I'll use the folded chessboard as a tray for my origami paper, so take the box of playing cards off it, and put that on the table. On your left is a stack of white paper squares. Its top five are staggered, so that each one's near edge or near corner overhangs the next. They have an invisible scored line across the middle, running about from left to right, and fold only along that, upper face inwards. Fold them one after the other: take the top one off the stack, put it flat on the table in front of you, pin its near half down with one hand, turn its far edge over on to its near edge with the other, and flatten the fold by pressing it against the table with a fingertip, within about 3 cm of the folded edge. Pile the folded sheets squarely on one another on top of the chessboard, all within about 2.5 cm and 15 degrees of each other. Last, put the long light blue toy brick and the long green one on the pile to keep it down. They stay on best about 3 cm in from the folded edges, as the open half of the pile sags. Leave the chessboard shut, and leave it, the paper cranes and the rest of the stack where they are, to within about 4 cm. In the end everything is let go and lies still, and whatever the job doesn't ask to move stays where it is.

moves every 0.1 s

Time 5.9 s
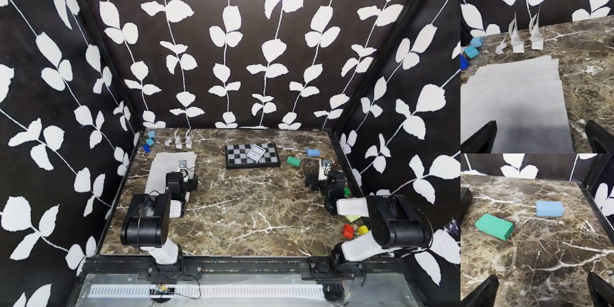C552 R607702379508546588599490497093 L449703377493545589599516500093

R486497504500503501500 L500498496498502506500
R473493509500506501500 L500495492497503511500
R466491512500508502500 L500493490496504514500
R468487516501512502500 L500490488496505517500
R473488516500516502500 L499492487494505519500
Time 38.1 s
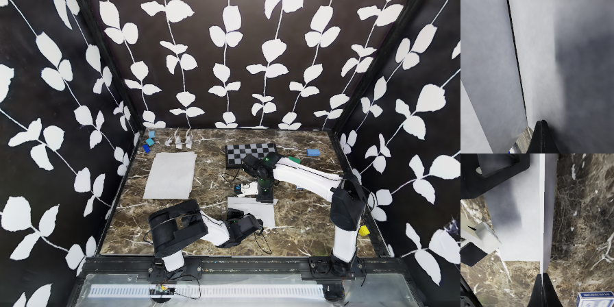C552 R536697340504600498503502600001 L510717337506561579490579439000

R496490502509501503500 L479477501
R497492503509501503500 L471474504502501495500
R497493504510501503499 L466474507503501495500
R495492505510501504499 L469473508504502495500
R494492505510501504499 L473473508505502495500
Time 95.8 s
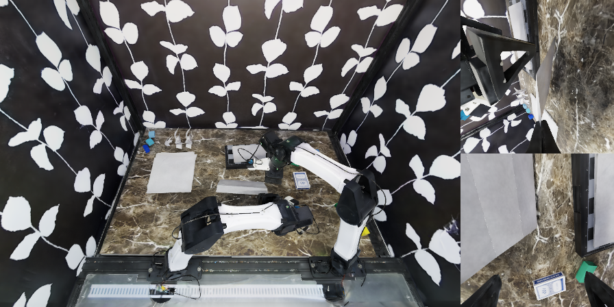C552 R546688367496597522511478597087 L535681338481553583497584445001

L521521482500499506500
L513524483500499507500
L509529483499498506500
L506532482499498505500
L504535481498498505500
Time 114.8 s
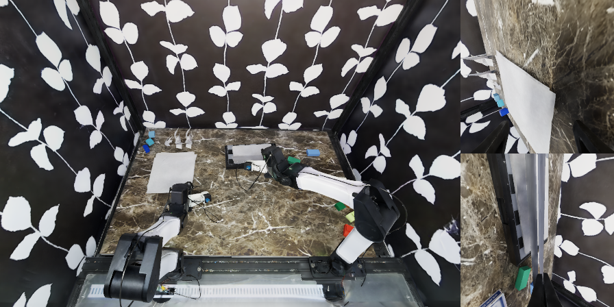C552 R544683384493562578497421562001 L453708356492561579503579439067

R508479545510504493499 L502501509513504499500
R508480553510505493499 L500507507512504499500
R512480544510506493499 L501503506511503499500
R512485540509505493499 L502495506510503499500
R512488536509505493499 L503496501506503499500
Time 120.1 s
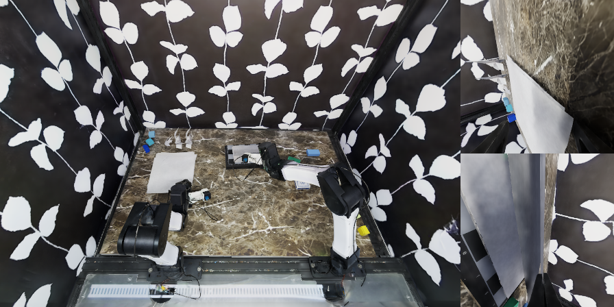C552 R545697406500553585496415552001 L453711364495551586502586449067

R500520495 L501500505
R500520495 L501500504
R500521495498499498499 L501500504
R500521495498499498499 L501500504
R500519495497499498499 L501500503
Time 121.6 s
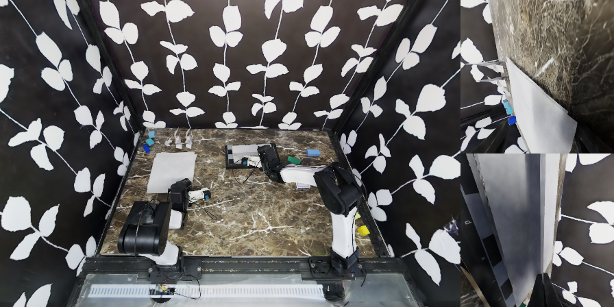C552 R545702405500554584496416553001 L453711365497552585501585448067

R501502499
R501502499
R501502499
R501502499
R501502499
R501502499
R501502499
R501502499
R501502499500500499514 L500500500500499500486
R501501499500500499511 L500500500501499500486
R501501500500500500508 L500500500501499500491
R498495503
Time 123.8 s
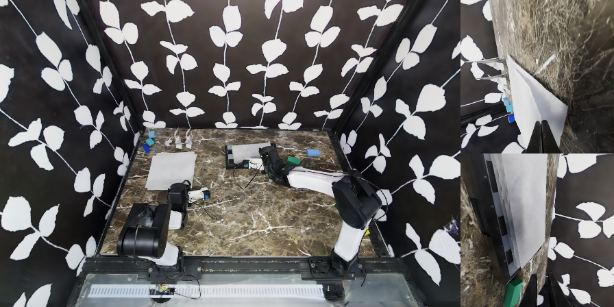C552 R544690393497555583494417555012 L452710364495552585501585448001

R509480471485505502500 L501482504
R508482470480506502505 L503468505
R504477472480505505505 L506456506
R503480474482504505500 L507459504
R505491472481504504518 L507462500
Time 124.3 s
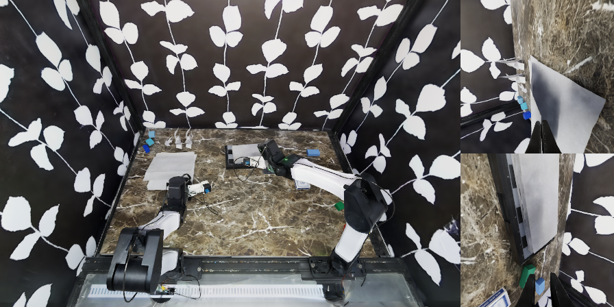C552 R545686386500571570499430571020 L454695366496548588501588452001

R506496471480504504518 L506468496495500500500
R505497474482503504510 L506470495495500501500
R504498476483503504519 L506466496496500501500
R504500477483503503518 L505467497496499501500
R503501479484503503510 L504469497496499500500
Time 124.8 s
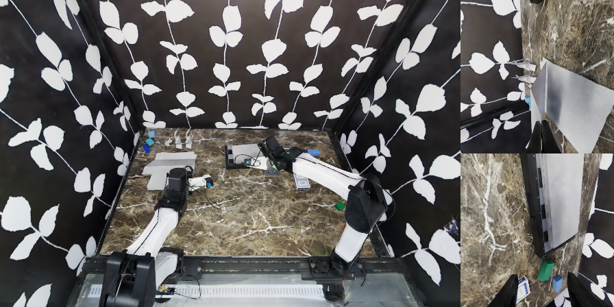C552 R545685378498584555503445584052 L457682366497550587501587450001

R503502483486503502500 L503473497
R504505481484503502518 L501483497
R505505480483504503518 L501490498
R505503481483504503510 L500493499
R506501485487503502500 L501490501
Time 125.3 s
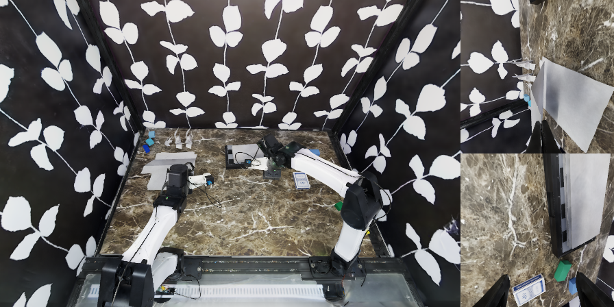C552 R545687373497591541507460591070 L458680364496554584501584446001

R505501486488503502518 L501488503
R505501486488503502518 L501487503503500500500
R505501486488503502510 L501487503503500500500
R505500486487503502500 L500491502
R505500485488503502500 L500495501
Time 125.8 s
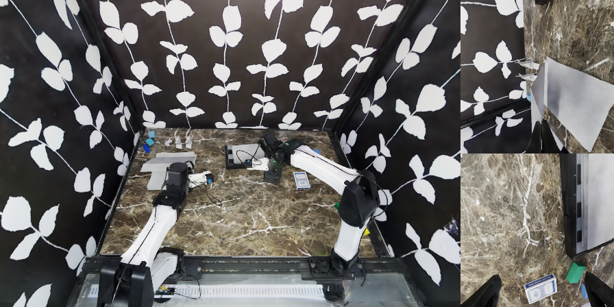C552 R545688370496595530509471595087 L458677365496552585501585448001

R504499489490502501500
R504499491493502501500
R504498494495502500500
R504497495497502500500
R504497496497502500500
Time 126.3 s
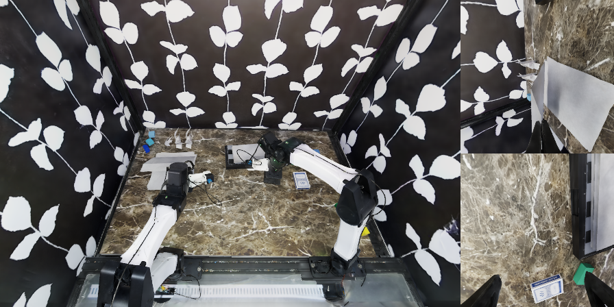C552 R545689368495597524510476597087 L458677365496552585501585448001

R504497497
R504497498
R503498499
R501499498
hold
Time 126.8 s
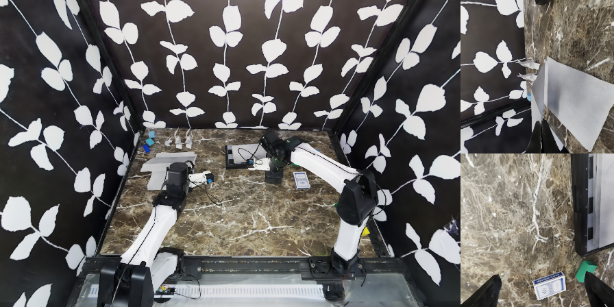C552 R547688367496597522512478597087 L458677365496552585501585448001

hold
hold
hold
L514501495
L528501490500502500500
L539503486
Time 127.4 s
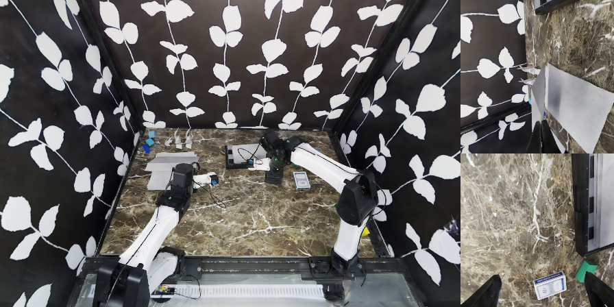C552 R547688367496597522512478597087 L465676364500551586498586449001

L526504488
L522506488498497500500
L522507487498496500500
L530506485498497500500
L524505489498497500500
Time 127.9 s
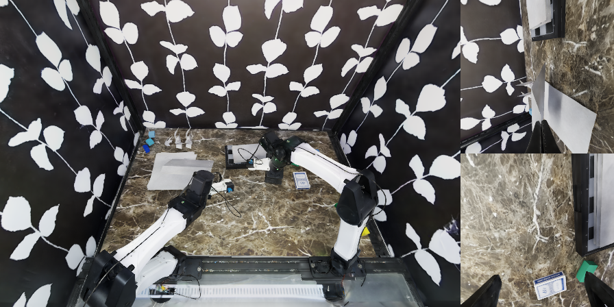C552 R547688367496597522512478597087 L479676358504551586496586449001

L522505491498495500500
L523506491498495500500
L532507488499496501500
L523507490499496500500
L522506491499495501500
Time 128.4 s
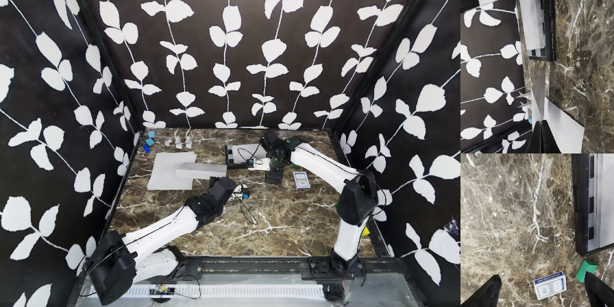C552 R547688367496597522512478597087 L494677353506552585495585448001

L523505491499495500500
L532505489499496501500
L524506490499497501500
L522507490499496501500
L524507489499496501500
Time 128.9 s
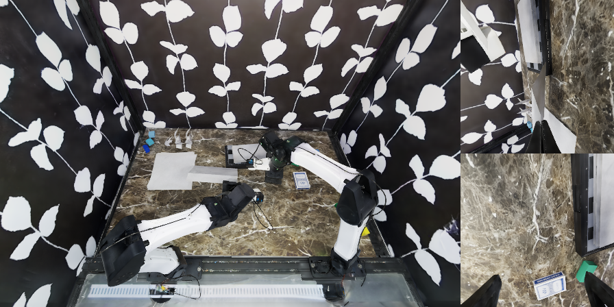C552 R546688367496597522512478597087 L506677349508553585495585447001

L532507488500497502500
L525507490500497502500
L522507491500497502500
L524507491500497502500
L532507488499498502500
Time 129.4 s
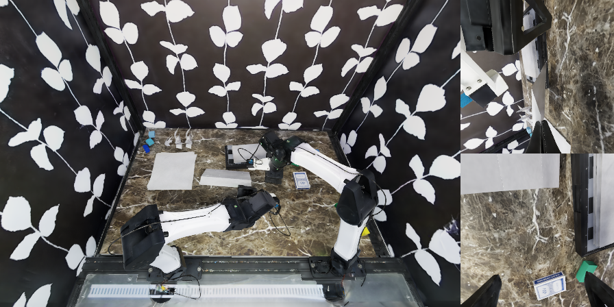C552 R546688367496597522512478597087 L522677344510553584494585447001

L525509490499498503500
L522511489499497503500
L523512489500497504500
L530513487500498504500
L521512489500498504500
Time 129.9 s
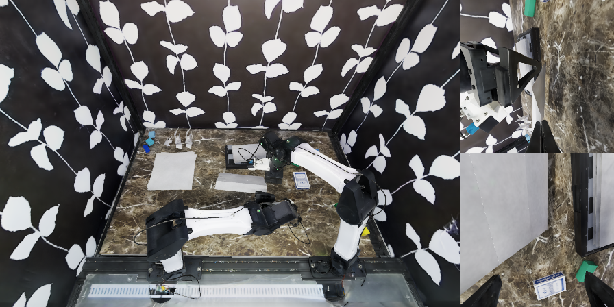C552 R546688367496597522512478597087 L537679338512554583494584446001

L515520488499498504500
L513527487498497504500
L517532485497497505500
L515539481497498505500
L509543481496498504500
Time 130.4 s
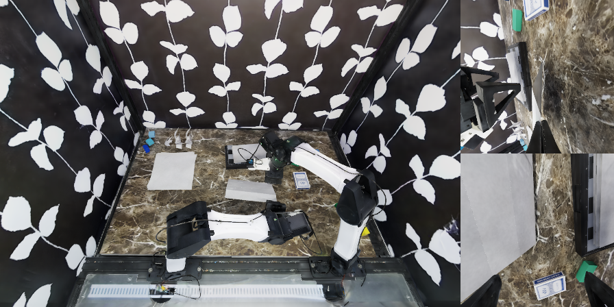C552 R546688367496597522512478597087 L546687332512557581493582443001

L505546481496497504500
L502550483496497504500
L500553484497497504500
L498541489498498503500
R496514499493500499500 L494542491498498502500
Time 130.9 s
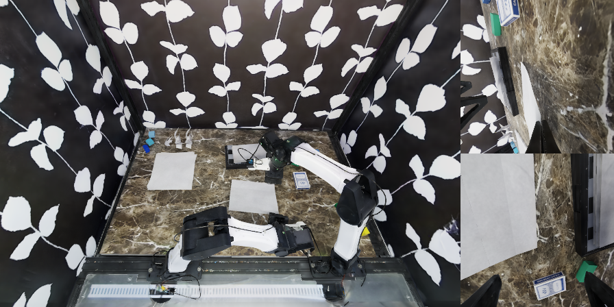C552 R546688367496597522512478597087 L549699326511560579492580440001

R491528498486499499500 L491546491499498503500
R486542496479499498500 L490541493499498504522
R485552491474499497500 L491532495499499505522
R493538488479500498500 L491520498500499504516
R494533487480500498500 L490516490500499503500
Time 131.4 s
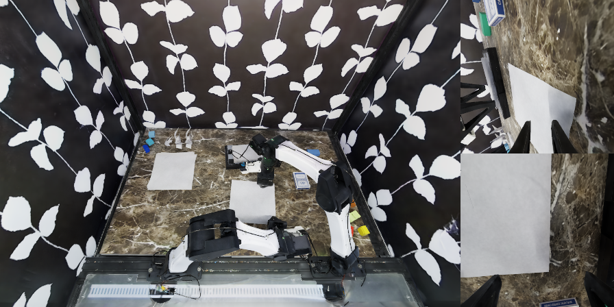C552 R541702368498600503511497599087 L549707324511561579494580440022

R494530487479500499500 L487518481500499504500
R493530490482500499500 L476515481500499505500
R498533487483500498500 L463511486500498507500
R504525485487500498500 L451509505501497507493
R503516489491500499500 L450502520501497505493
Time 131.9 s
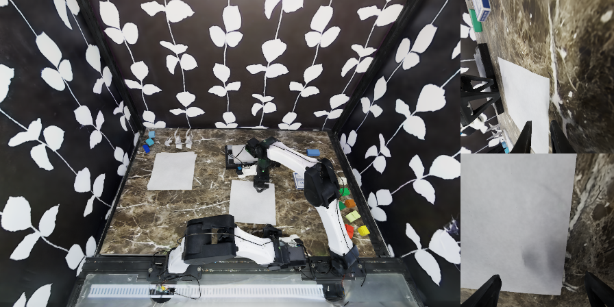C552 R538711367499599489511511599087 L542710318510562578491578439018

R503513492494500500500 L452499529502498503500
R504513493494500499500 L466501524
R504516493494500499500 L469504521501501502494
R505518493494500499500 L469505521500502502494
R505520493494500499500 L461506524500502503500
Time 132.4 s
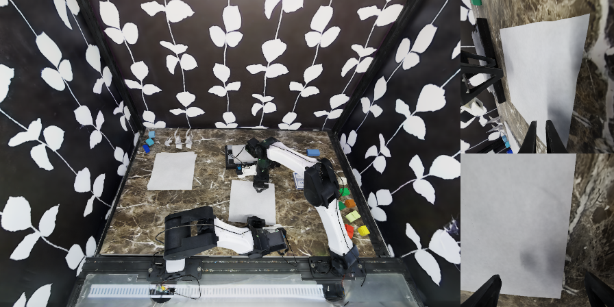C552 R537711367498599489511511599087 L530709326509561579493579439010

R505520492494500499500 L469504521
R505518492494499498500 L472504520500502502491
R505515491494499498500 L472506519500503502491
R505514492494499498500 L466507520499503502500
R505513492494500498500 L473506517499502502500
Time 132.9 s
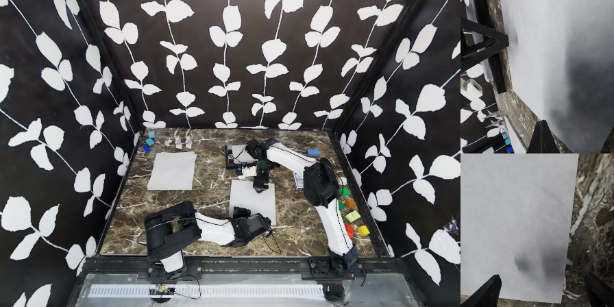C552 R538713367498599489511511599087 L515709337507561579494579439000

R505513492494500498500 L484508511500503502500
R504511492495500499500 L490512507500504502500
R504506493496500499500 L491518503499503502500
R502502496 L491521502499502503500
R502501497 L494522501499501503500
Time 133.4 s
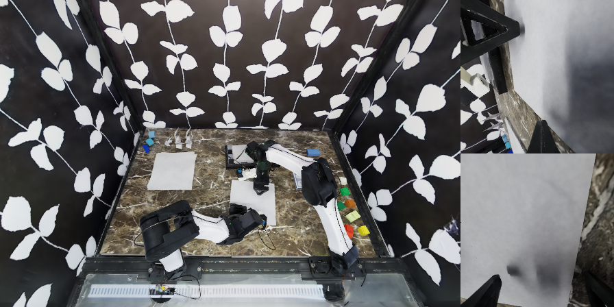C552 R538716366499599485511515598087 L513710340510560580494580441000

R502500497 L493524500498501504500
R501500497 L491522500498500504500
R501501497 L490520497498500503500
R501501497 L490519494498500503500
R501501497 L489520492498500504500
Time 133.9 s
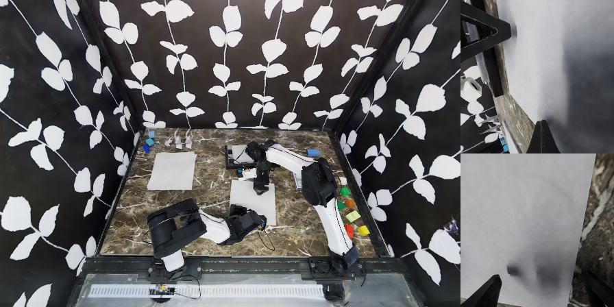C552 R538716366499599485511515598087 L514714340510560580494580441000

R501501497 L489521491498500504500
R502500497 L489520492498500504500
R502501497 L489517493498499504500
R501500497 L489514495498499503500
R501500497 L489513496499499503500
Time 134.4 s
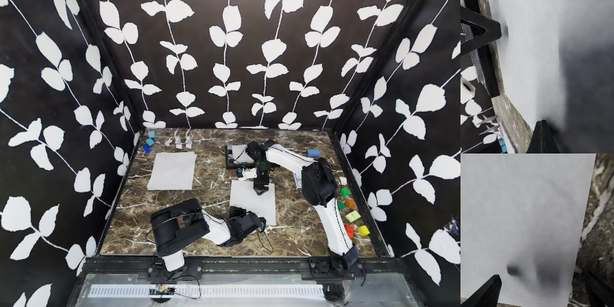C552 R538716366499599485511515598087 L513716339510560579493580440000

R501501497 L489513496499499503500
R501501497 L489513495498499504500
R502501497 L490511496498499504500
R501500497 L494507498
R501501497 L494507497499500503500
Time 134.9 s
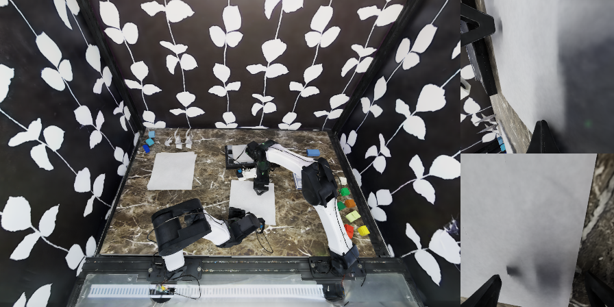C552 R538716366499599485511515598087 L512717339509560580494580441000

R501500497 L495507497499500503500
R501500497 L495506497498500503500
R501500497 L496506497497501503500
R502501497 L496506497497501503500
R501501497 L497505497498501502500
R501501497 L497505497498501502500
R502501497 L497505497498501502500
R499500493499498500500 L497507497498501502500
